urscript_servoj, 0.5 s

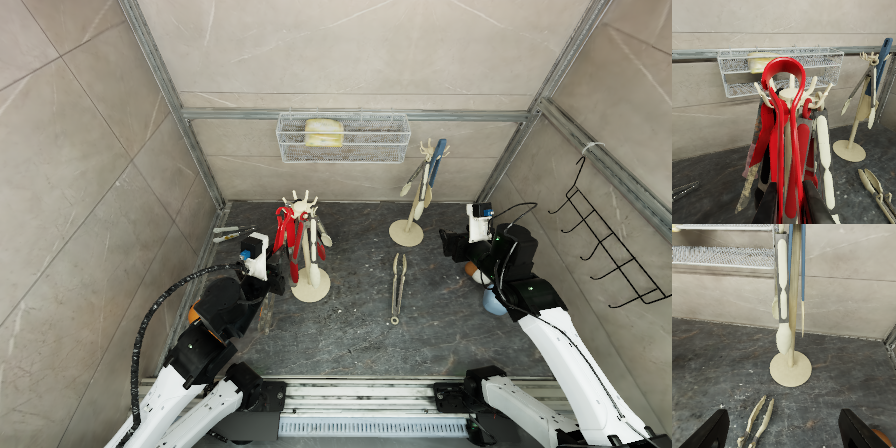R joints 10 55 58 -23 0 -1, 333 -246 329, 92 17 -35, 18 -98 0, 74. L joints -35 32 47 -18 -17 -1, 235 201 378, 95 -32 -4, -32 -95 1, 16. Camera -114 72 885, 64 0 -77, 1 -100 1
servoj([0.1794, 0.9604, 1.0090, -0.4033, -0.0057, -0.0099]) # right
rq_move(55) # right
servoj([-0.6055, 0.5517, 0.8193, -0.3161, -0.2886, -0.0164]) # left
rq_move(211) # left

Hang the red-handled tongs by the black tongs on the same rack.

rq_move(54) # right
servoj([-0.5641, 0.6025, 0.7224, -0.1754, -0.2280, -0.0123]) # left
rq_move(255) # left
